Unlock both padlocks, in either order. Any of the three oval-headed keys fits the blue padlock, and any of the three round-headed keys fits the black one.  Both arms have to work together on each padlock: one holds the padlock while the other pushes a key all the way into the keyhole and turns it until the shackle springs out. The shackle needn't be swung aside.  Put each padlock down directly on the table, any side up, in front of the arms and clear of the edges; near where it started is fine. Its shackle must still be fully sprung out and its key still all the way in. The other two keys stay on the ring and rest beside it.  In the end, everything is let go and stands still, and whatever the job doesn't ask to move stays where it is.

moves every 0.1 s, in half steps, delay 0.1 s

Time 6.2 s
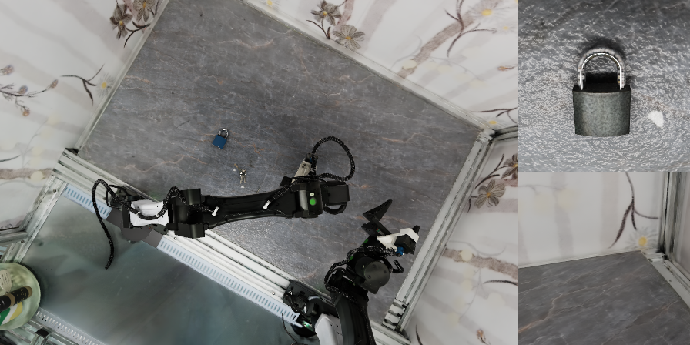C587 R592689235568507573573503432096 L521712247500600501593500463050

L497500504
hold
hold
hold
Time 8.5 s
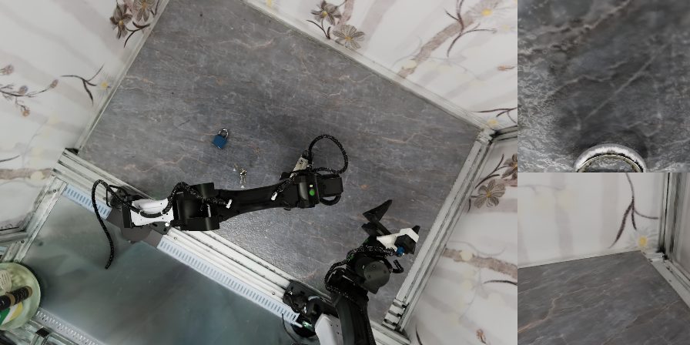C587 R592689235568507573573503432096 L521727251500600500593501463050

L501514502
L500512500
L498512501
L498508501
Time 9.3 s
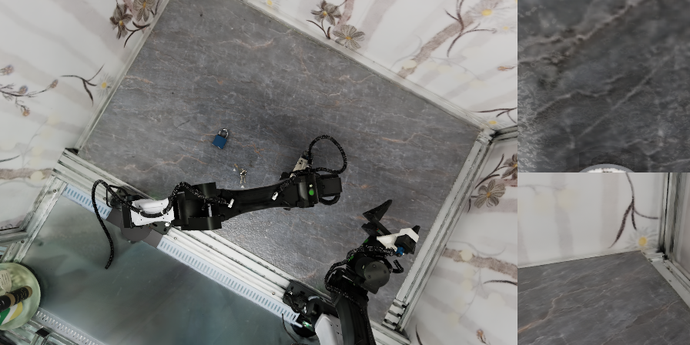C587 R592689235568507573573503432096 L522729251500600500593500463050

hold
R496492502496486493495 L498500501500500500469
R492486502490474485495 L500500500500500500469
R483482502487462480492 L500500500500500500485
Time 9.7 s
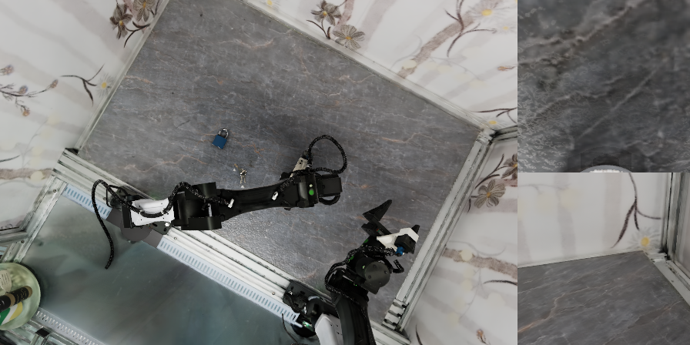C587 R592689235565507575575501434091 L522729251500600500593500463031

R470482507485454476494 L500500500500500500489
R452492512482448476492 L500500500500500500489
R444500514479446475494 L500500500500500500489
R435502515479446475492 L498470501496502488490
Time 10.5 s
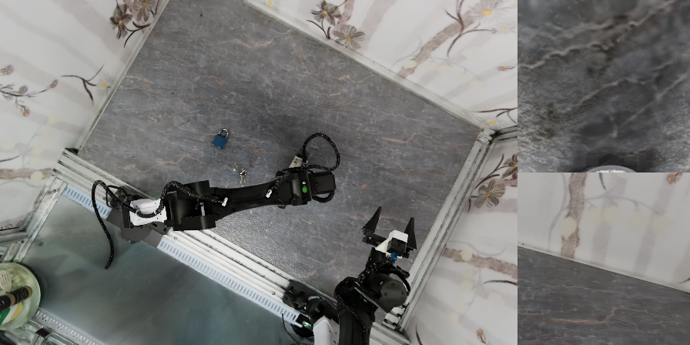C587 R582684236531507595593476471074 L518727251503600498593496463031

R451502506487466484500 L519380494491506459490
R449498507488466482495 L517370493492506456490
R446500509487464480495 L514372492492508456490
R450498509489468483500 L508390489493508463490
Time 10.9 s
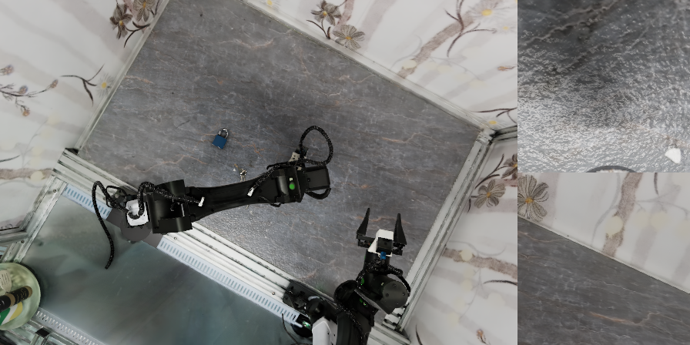C587 R575685236516511598594468488067 L517714252518598495591482462031

R445498507488466482494 L506384490492508461490
R438502507488464482494 L506378490491508459490
R442502506489466483500 L506386490492508461490
R438506507489466483495 L503378489493508458490
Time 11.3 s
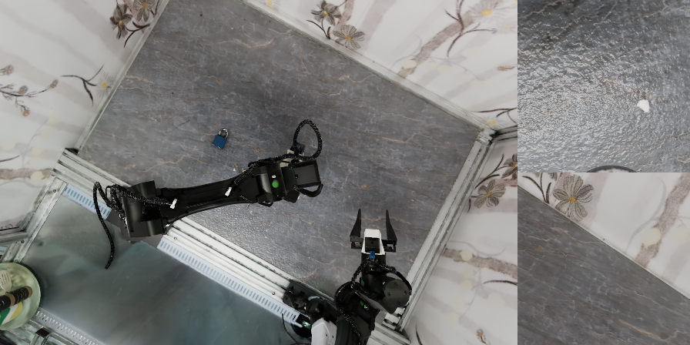C587 R567685237502514599591459504061 L515702252529595491587470462031

R433508507486464483495 L502374487493508458490
R438506507487466484500 L501386486493508463490
R437504505489466483494 L501378486492510461490
R433510502486466483494 L496376484491510459490
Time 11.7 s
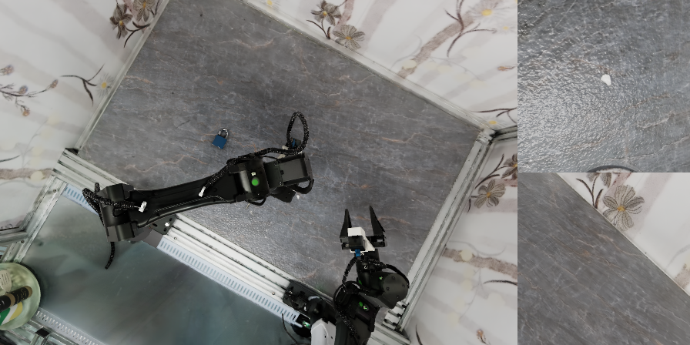C587 R558686238488520597585452520054 L514691251540591488583458462031

R436510500487468484500 L494386485493510463490
R435510501487468484495 L490380482494510460490
R434512500487466484495 L490374481493510458490
R438512499488468486500 L491386480493510463490
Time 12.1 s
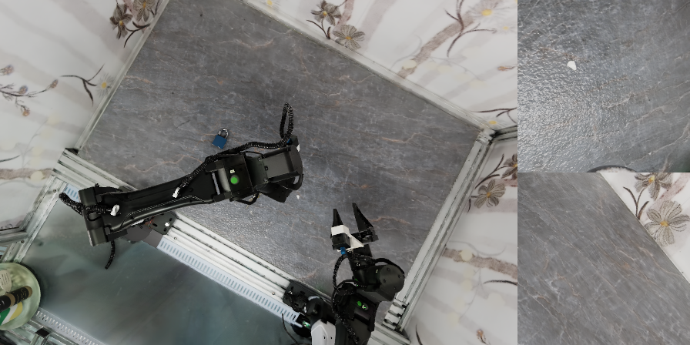C587 R548688239475527593576447536047 L512679251551585484576447462031

R437512498487468484494 L489378479494510460490
R434516500486466483495 L488374477493512458490
R438516499485468485500 L488380477494510460490
R440520498485470485495 L485370476493512458490
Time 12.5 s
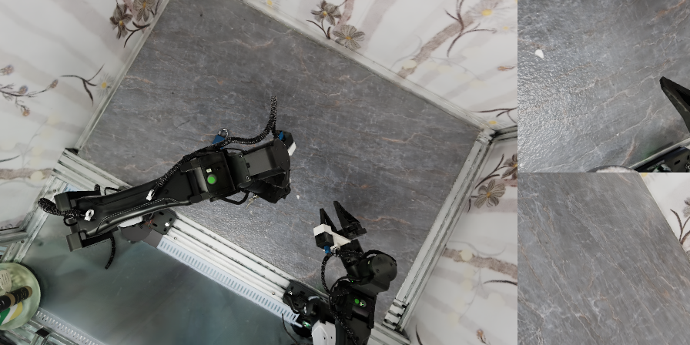C587 R538689240462534586564442551042 L509668251560578481570438464031

R440522498484470484494 L484364475494512455490
R444520498487472484500 L487370475495512457490
R447522499486472483495 L486358474496512454490
R446524497485472481495 L484348470496512450490
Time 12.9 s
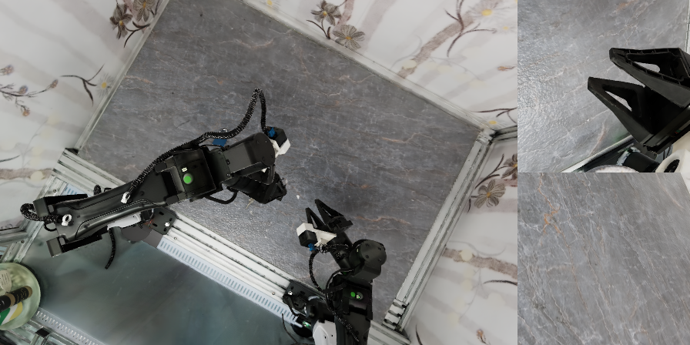C587 R528692240452542577550441563035 L506659249567571477562430465031

R452520499486474483500 L485356472497512452490
R451522497485474481494 L481352469496510450490
R451524497485472481495 L482344467495512446490
R454524495486474483500 L486352469496512447490
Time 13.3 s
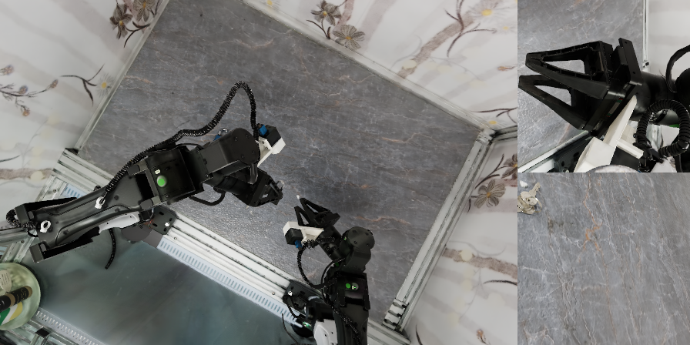C587 R519694240444550566534441573028 L503648248574562473554422468031

R456526494485472481494 L484344466497512445490
R453528494484470479494 L482338462497512440490
R465522494487476484500 L485358467499512448490
R476520490489482488500 L486372469501510452490
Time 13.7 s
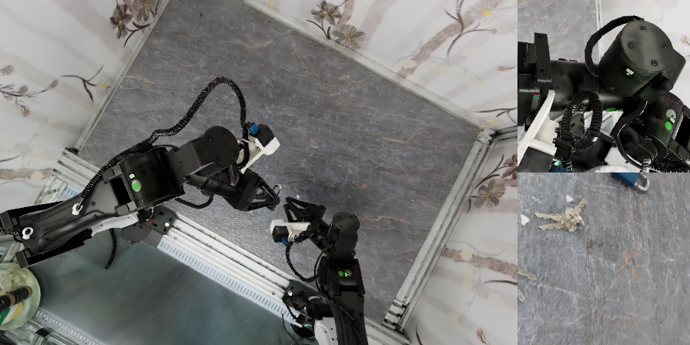C587 R512697241440558555517442580022 L502636245582549470541414471031

R473524487485478485495 L484370466500512450490
R456528490482468480495 L480356459498512442490
R463524490484474484500 L479366461501512447490
R466530487483470482500 L476366456501512443490
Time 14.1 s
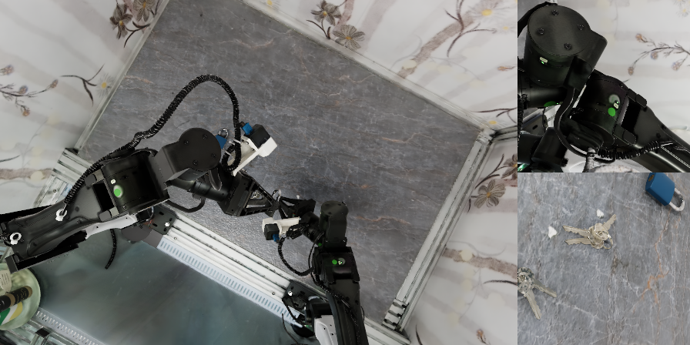C587 R506700242438564545503445583018 L500627243587538468530408473031

R467534481481468478500 L478368451500514441490
R460538485479460475500 L480370442497514436490
R463540482479458473500 L480366438498514433490
R480534476480468479500 L478378443500514441490
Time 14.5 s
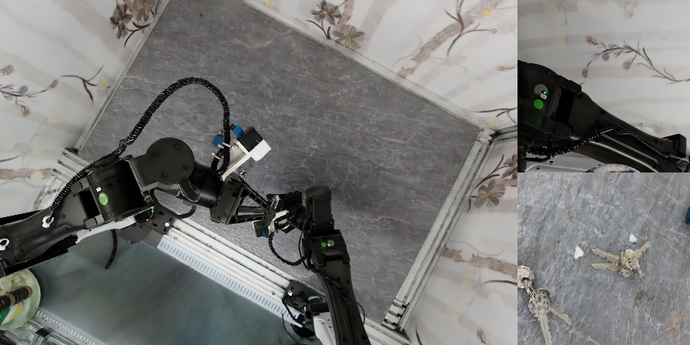C587 R500704243438572530482450585018 L500620239591522466515404478031

R489532472480470479500 L479380445503512442490
R492530468481470481500 L480390447503512442490
R491530471479470482500 L479398445503510444490
R494526469481478485500 L476404461505506450490
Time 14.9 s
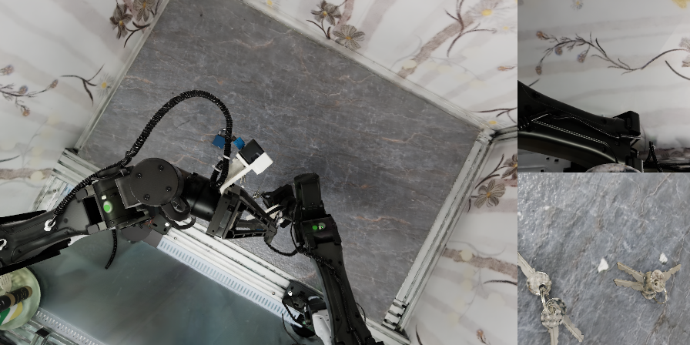C587 R497707243441579519467455583018 L501615233592508461501402481031

R499524469482482487500 L475404466506504451490
R501520468482484487500 L473406467506504451490
R501518472483482489500 L473414462505504454490
R501520472482482487500 L473416462505504454490
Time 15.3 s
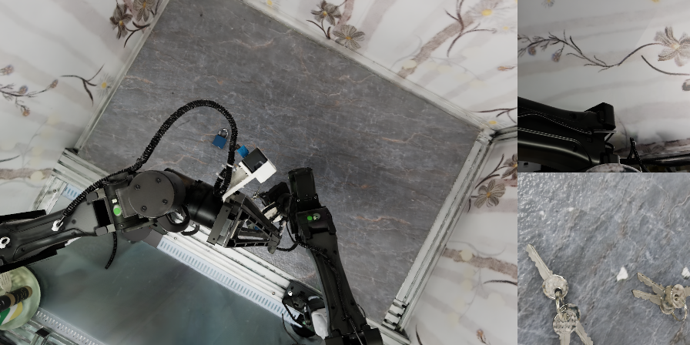C587 R497709243444582512458459581018 L503613231591500460493402483031

R502520470482482487500 L471414463505504454490
R501520468482482487500 L469414464505502454490
R501516468483486489500 L466414471504502457490
R503514469485492492500 L463414477506502460490
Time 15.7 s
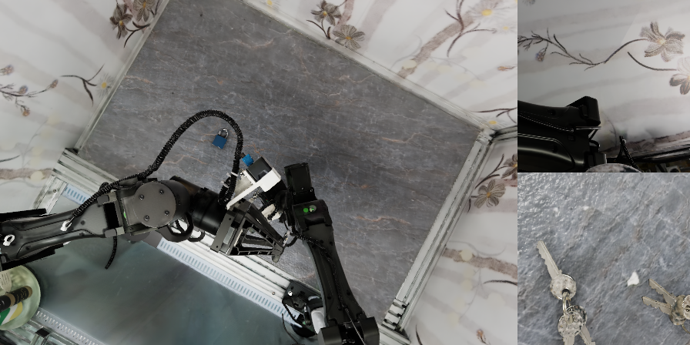C587 R496711243446584507451462578018 L504613227591494459487402484031

R504510470484496495500 L461416483505502463490
R504508470484496495500 L461418483507502467490
R504508470484496495500 L461422483505502468490
R504508473486498496500 L461424483506502469490
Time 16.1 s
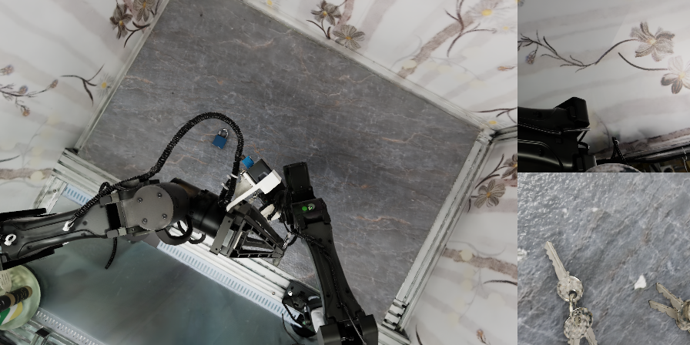C587 R496711242447585505449464578018 L504611227591492459484403484031

R503508476486498496500 L465430485507502471490
R503506480489498497500 L475446488505502477490
R501504486492500498500 L490466494503500485490
R501502493 L498482496502500492490
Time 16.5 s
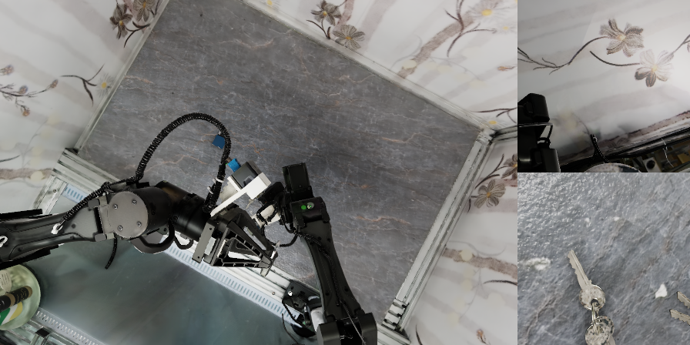C587 R497712239448586500448469580018 L499603225589482458473405482031

L500492500
L502496504
L504498503
hold
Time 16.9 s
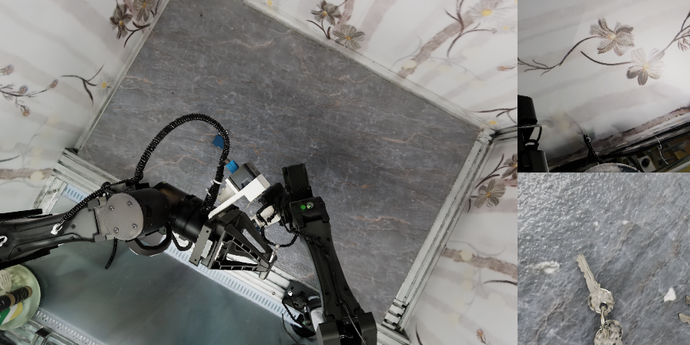C587 R497712239449586499448470580018 L499602225589481458471406482031

hold
L504502503
L504506503
L504506503
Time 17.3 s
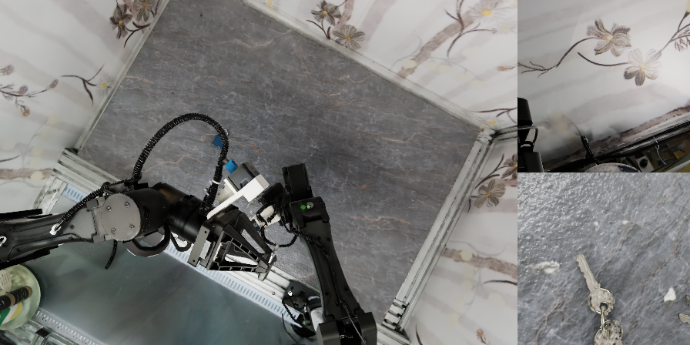C587 R497712239449586499448470580018 L499602225588481458471406482031

L505506502
L503506501
L503504501
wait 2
R507492512491500496500
R512486523485500492500
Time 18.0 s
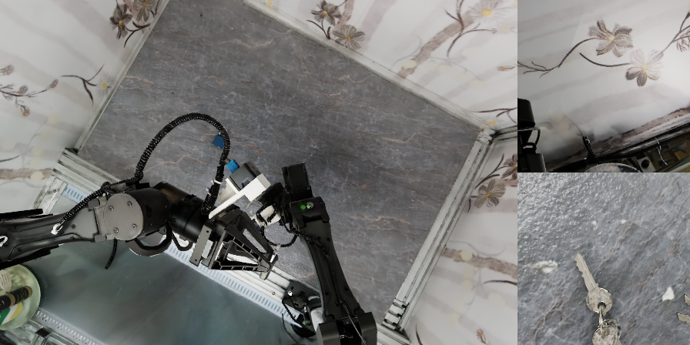C587 R497712239449586499448470580018 L499602225589481458471406481031

R515482528481500490500
R515494508482498492500
R521506493479498491500
R520514491480498493500
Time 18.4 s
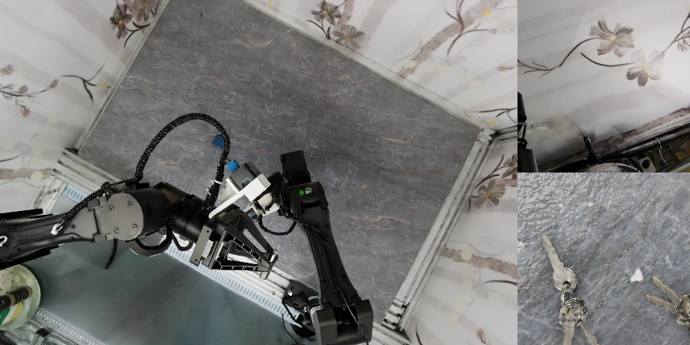C587 R497709245452587495447476581018 L500602225589481458471406481031

R519516501482498492500
R520516503485498492500
R519514501485496492500
R519514501485496492500
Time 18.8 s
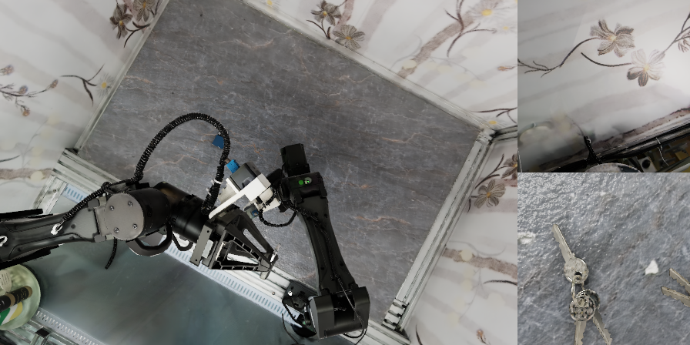C587 R498711246454588489447483583018 L500602225589481458471406481031

R516512500485496494500
R515510494489498497500
R512506489492498498500
R510504490495498498500
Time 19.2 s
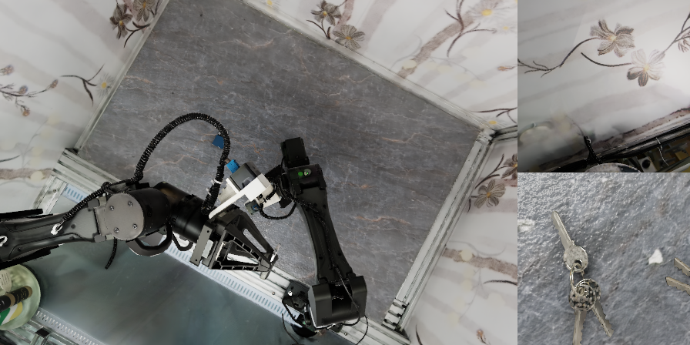C587 R499712248456589487446486583018 L500602225589481458471406481031

R510504490495498498500
R510504490495498498500
R509504491495498498500
R505504493
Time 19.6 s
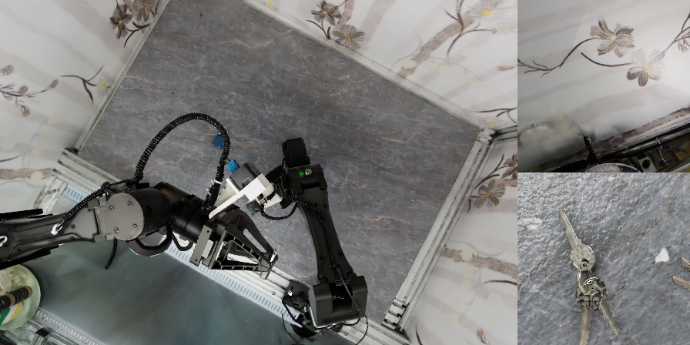C587 R500712247457589485446488583018 L500602225589481458471406481031

R503504496
hold
hold
hold
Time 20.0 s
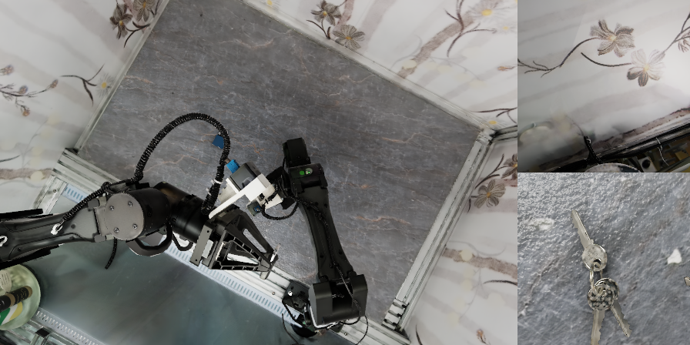C587 R500713246457589483445489583018 L500602225589481458471406481031

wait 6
R484504491511500508500
R469510480524500514500
R459518475534500520500
R450504488544502526500
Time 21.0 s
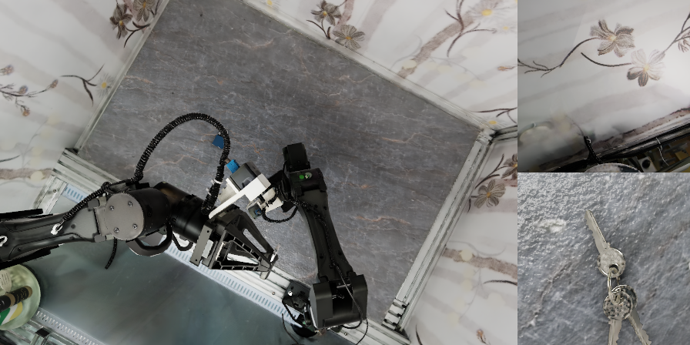C587 R500718241456589485445487583018 L500602225589481458471406481031

R447500511548502531500
R452504521546502530500
R461500525536502524500
R466494525527502520500
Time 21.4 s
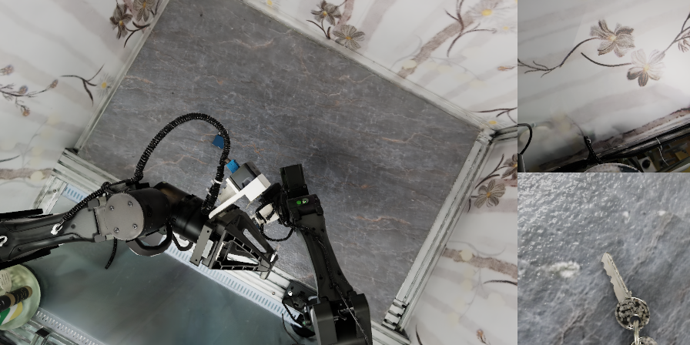C587 R497723238450586499447470579018 L500602225589481458471406481031

R469490523520502516500
R472490515515500515500
R476496506511500512500
R476494502508500511500
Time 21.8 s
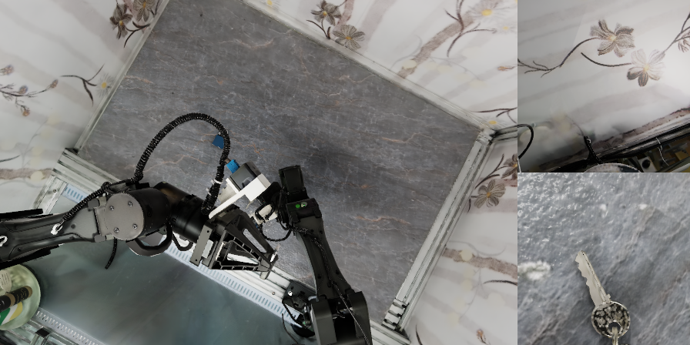C587 R495725241447585505448463577018 L500602225589481458471406481031

R479498500506500511500
R479500500504500512500
R481502499503500510500
R482502496503500510500
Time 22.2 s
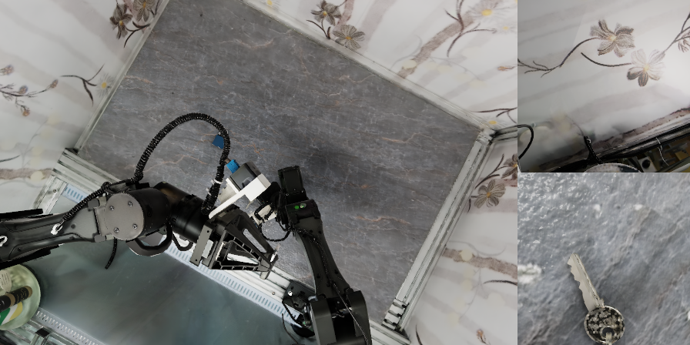C587 R495725241447584507449462577018 L500602225589481458471406481031

R482502496500500509500
R484500495500500509500
R482498496500500509500
R482498496500500509500
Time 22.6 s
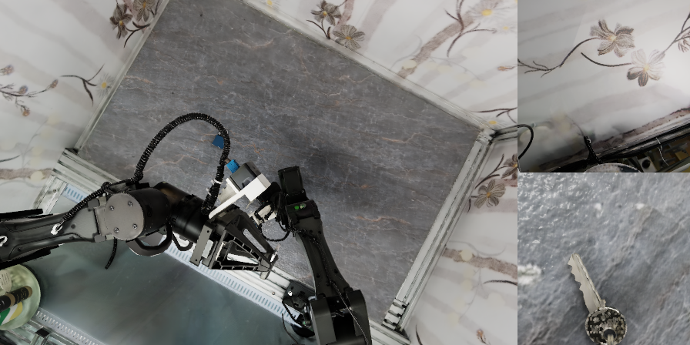C587 R495726241447584507449461577018 L500602225589481458471406481031

R482498496500500509500
R486498496499500507500
R492498498
R496498500
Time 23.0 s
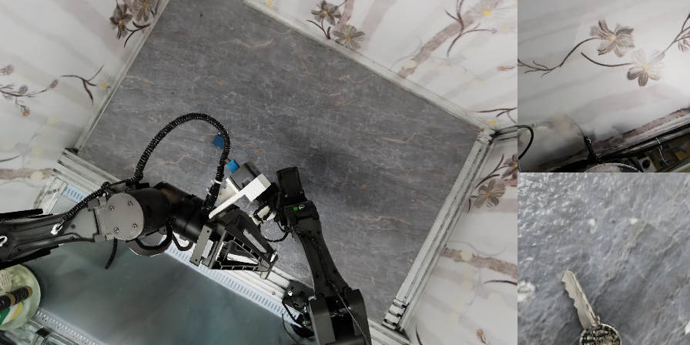C587 R493726241444583507450460577018 L500602225589481458471406481031

hold
hold
hold
hold
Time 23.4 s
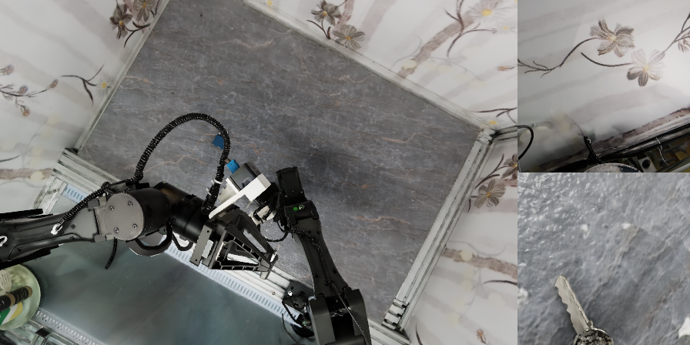C587 R492726241443582507450459577018 L500602225589481458471406481031

R501500497500500500482
R501500497500500500482
hold
hold
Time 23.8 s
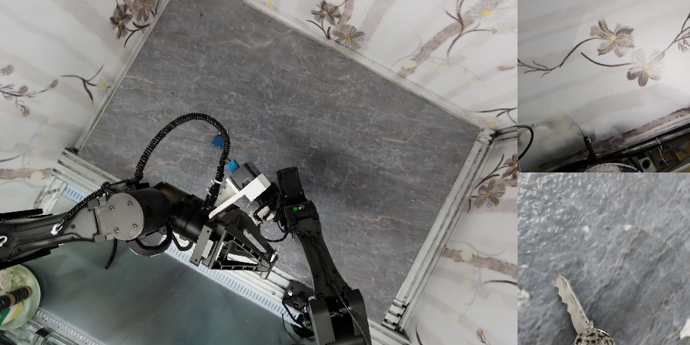C587 R492726241443582507451459577002 L500602225589481458471406481031

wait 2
R502500499508504486499
R501500497518510474499
R503500501525514462499
R509500509528520455499
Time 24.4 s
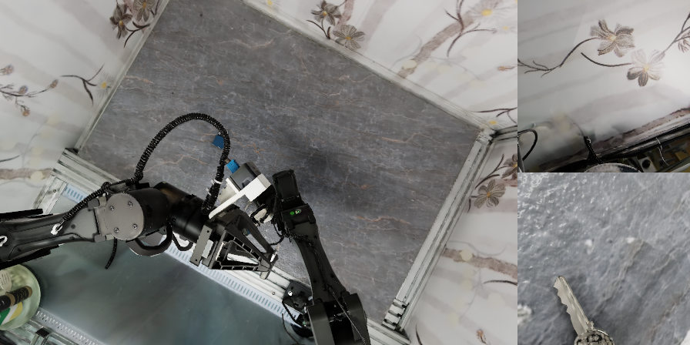C587 R490726238448585511448459575002 L500602225589481458471406481031

R516500525531524452499
R522502531534526450499
R524502535525522459499
R527500538515520469499
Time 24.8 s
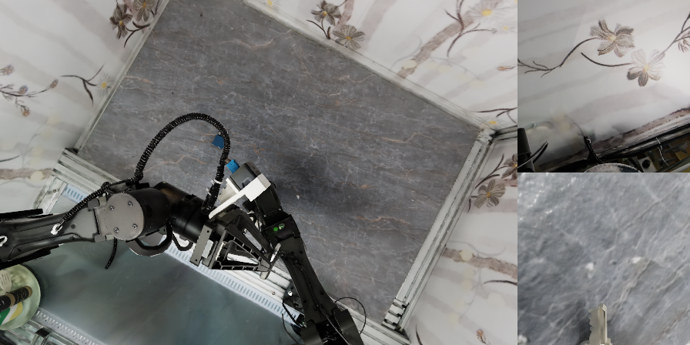C587 R488726239466591524444460572002 L500602225589481458471406481031

R530500534495518471499
R526500527480516468499
R520500521469512464499
R524500507461512462499
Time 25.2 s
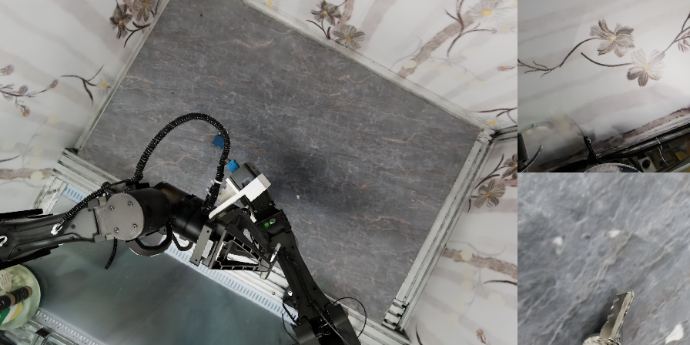C587 R489725244478595521444470578002 L500602225589481458471406481031

R527502495457510462499
R526502486454508461499
R529502478470510457499
R529502473488510452499
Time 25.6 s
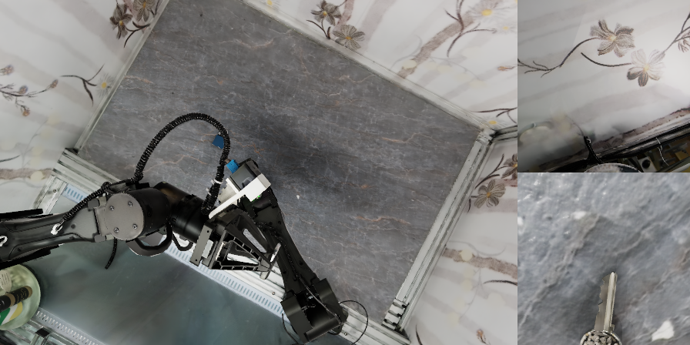C587 R488725247491600503445493583001 L500602225589481458471406481031

R529502470504508448499
R526502481513506445499
R528502496521504443499
R528502505525502441499
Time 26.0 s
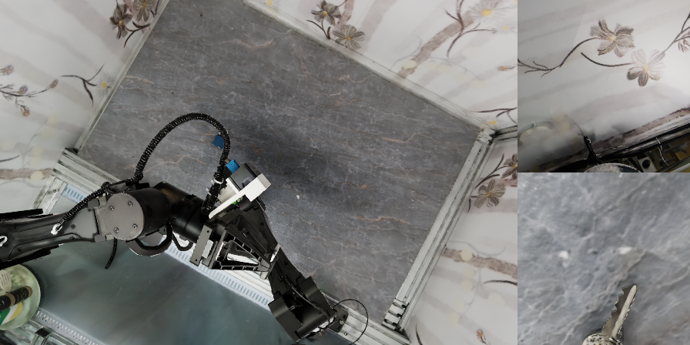C587 R488726241512599507445501584001 L500602225589481458471406481031

R528502510519500439499
R528502510513498440499
R529500512494498447499
R532502512477498453499
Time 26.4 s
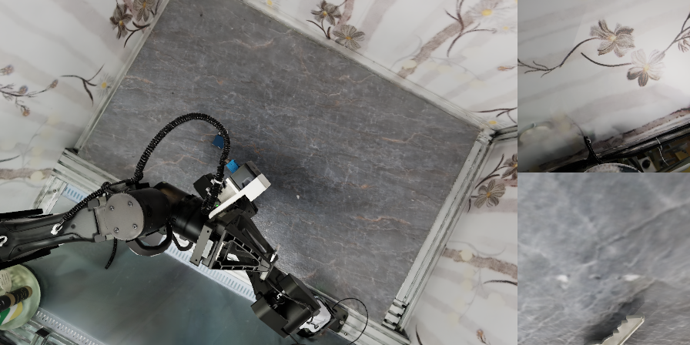C587 R487726241534593513444508583001 L500602225589481458471406481031

R533500510478500464499
R536500499484500475499
R537502493490498481499
R534502495493498483499
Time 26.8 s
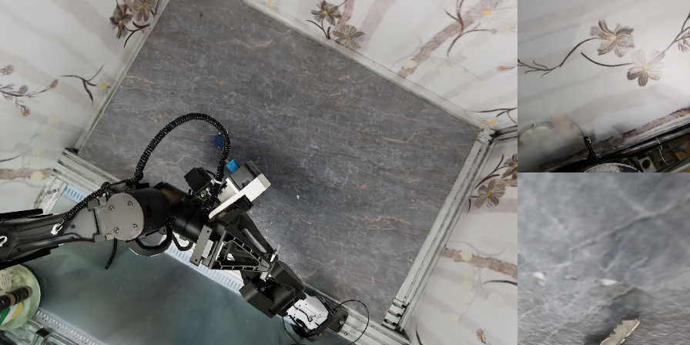C587 R487726243541591507446518582001 L500602225589481458471406481031

R530502497494498485499
R530502497494498485499
R527500499495498487499
R519502501497498490499
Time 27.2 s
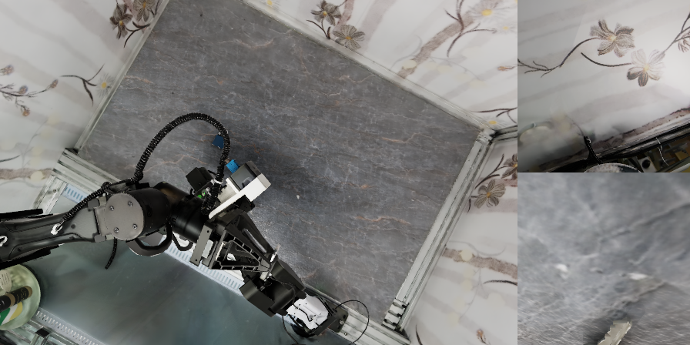C587 R489726242545589505447522582001 L500602225589481458471406481031

R508502502499498494499
hold
R497500504
R495502503
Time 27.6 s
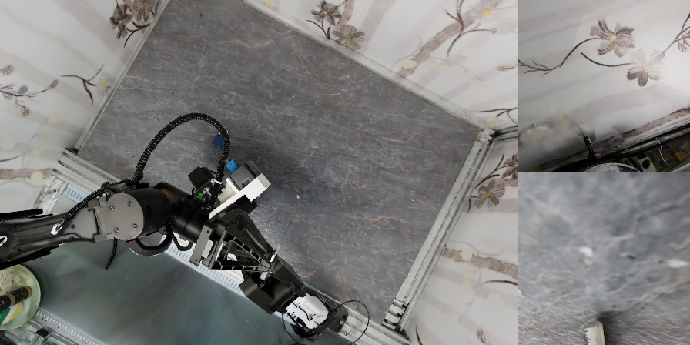C587 R491726242548587505447525581001 L500602225589481458471406481031

R495502503
R495500503
R495500503
R496502502
R496500502
R496502502
R496500502
R496500502501500502526
R496502502501500502526
R498500501501500502517
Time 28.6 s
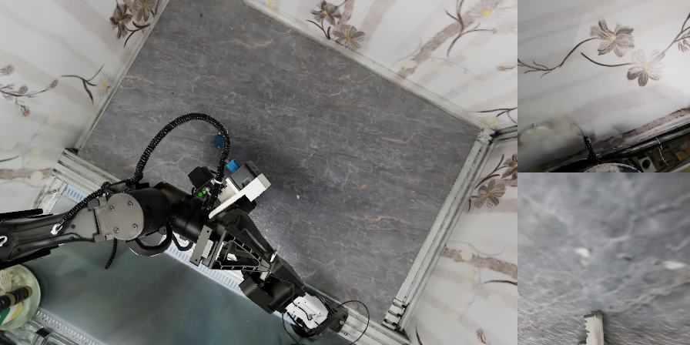C587 R490727243548588505447524581026 L500602225589481458471406481031

R501496497
R502494495
R502494495
R500476496492500515500
R498460496487500530500
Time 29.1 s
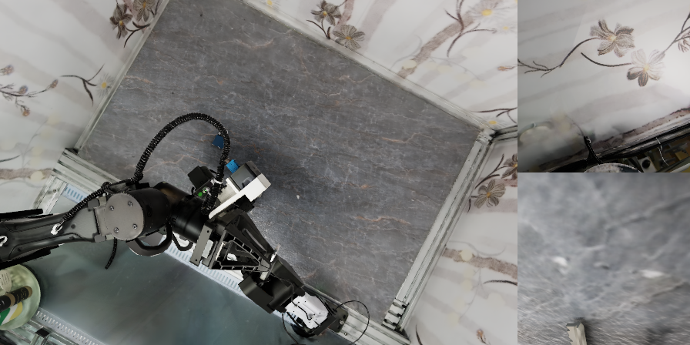C587 R490727243547588505446524581026 L500602225589481458471406481031

R503448501483498544500
R504438507483498552500
R506442511483496557500
R503456510483494557500
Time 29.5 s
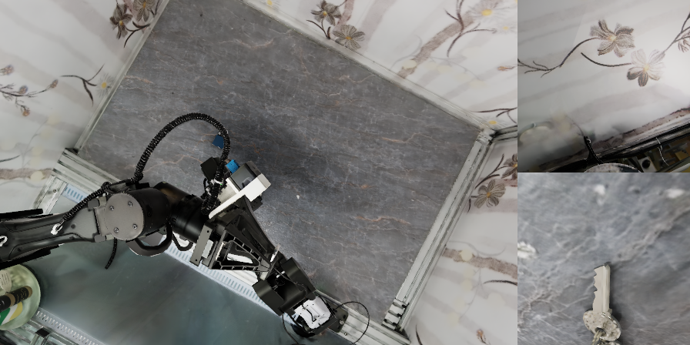C587 R493721244527596495444520580026 L500602225589481458471406481031

R502470508482492555500
R498476505485492552500
R494476506488492545500
R491474505492494543500
